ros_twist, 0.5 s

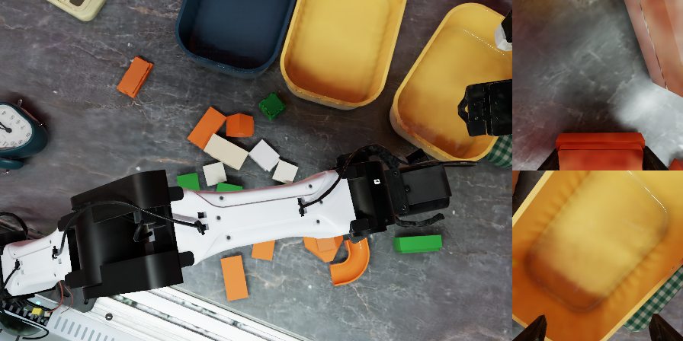R 453 -230 119, 26 10 -96, 49 -87 4, 79. L 272 -105 19, 15 -12 -98, -61 -79 0, 62. Camera 154 22 743, 14 4 -99, 36 -93 2

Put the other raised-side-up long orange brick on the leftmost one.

right_twist: {linear: {x: 0.000, y: 0.000, z: 0.000}, angular: {x: 0.00, y: 0.00, z: 0.00}}
right_gripper: {position: 0.079}
left_twist: {linear: {x: 0.005, y: 0.029, z: 0.093}, angular: {x: -0.10, y: -0.04, z: 0.16}}
left_gripper: {position: 0.022}
